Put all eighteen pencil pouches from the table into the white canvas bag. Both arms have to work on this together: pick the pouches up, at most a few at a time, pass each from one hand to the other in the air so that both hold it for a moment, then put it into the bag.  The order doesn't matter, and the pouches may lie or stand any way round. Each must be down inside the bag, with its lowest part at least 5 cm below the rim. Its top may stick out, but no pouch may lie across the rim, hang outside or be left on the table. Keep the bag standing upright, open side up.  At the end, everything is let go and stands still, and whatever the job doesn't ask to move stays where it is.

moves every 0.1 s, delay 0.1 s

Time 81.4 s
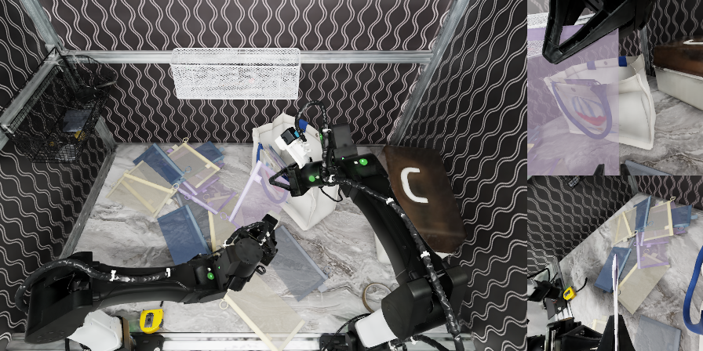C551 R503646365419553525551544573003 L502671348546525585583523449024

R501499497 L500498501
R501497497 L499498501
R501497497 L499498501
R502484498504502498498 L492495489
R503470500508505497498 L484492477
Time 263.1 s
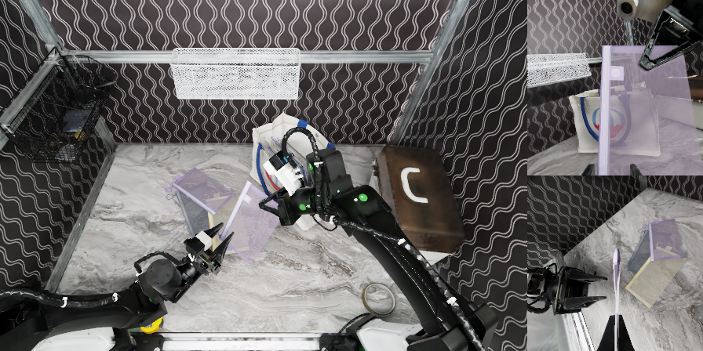C551 R497644347420553528553540575002 L473668341563492578578516439035

R511458511509507496499 L480518512486484500500
R512462511508507495498 L482525518482482500500
R513465512508507494499 L482523524480480499500
R514465512508507494499 L482517527481479496500
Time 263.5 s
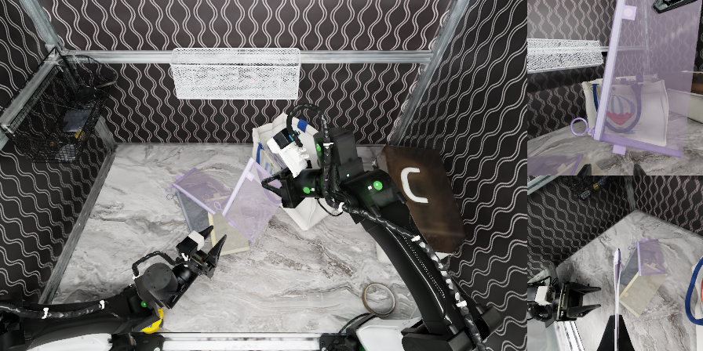C551 R498629351423551539558531575002 L468672342553501585584509447040

R515465513509507493499 L482518530480478496500
R517466515509508493499 L480522531480477497500
R519469518510508493499 L479522530480477497500
R521473521510508493499 L479522528480477497500
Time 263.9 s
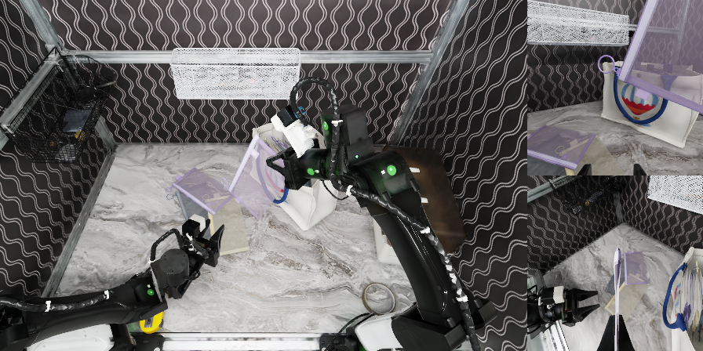C551 R501616356428549549564520574002 L465676351537515592593497463040

R523477524510508493499 L478521527480477497500
R524478526510508493499 L478522527480478497500
R525482528510507494499 L478522526480478497500
R525484530509506494499 L478523524480478498500
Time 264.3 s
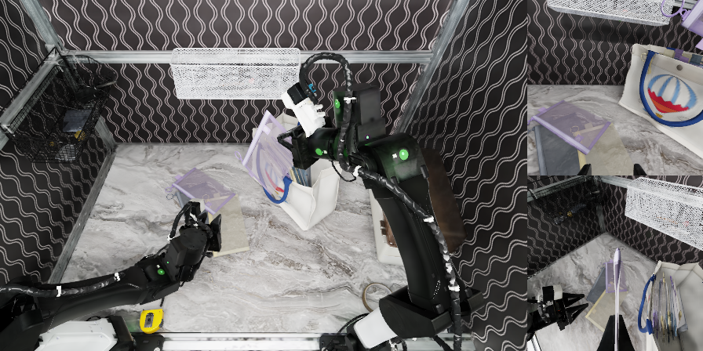C551 R507608365435546560571509570002 L462680360519532593598487484040

R525488531509505494499 L478523522480478498500
R524490532509505495498 L478522521480478498500
R524495531509504495498 L477522519479478498500
R524494532510504496498 L479521517479479498500
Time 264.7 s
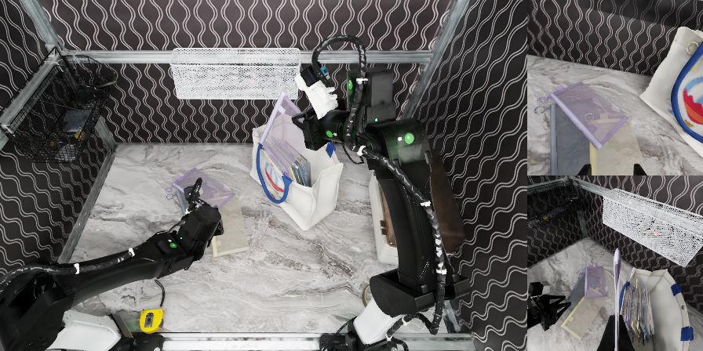C551 R515606376443545568576499565002 L458685369502549587598482507040

R523491534511503497498 L480522514479479498500
R521488535513502497499 L480522512478480499500
R520487535513501498498 L480523512478480499500
R519487534513501498498 L479523512478480499500
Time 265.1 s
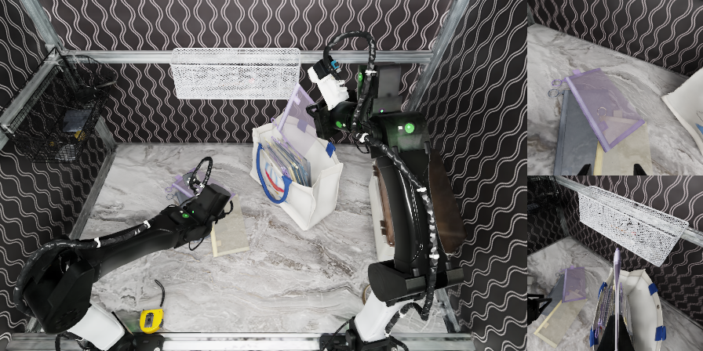C551 R524607387450543575580492559002 L455688377489565576593481530040

R520485534514501498499 L477525515478481500500
R520485534514501497498 L475527518478482500500
R512484523512500498499 L474528519478481500500
R505485512509499499498 L475528517478482500500
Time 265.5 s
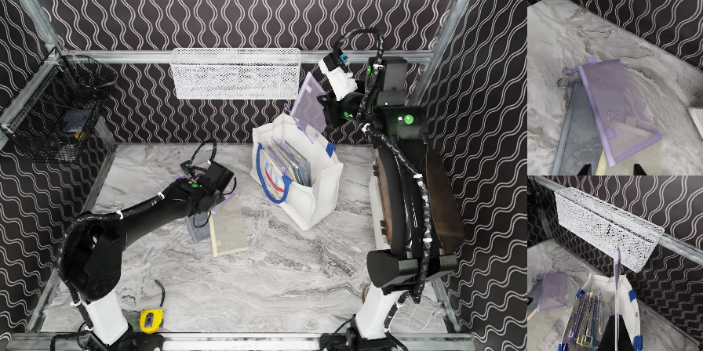C551 R531608398454539580583485554002 L451693387479578559585484551040

R499485502507498500499 L481521506483487501500
R498485499506498501499 L482519502483488501500
R498486499505498501498 L483517500483489502500
R498487498505498501498 L484515505484488501500
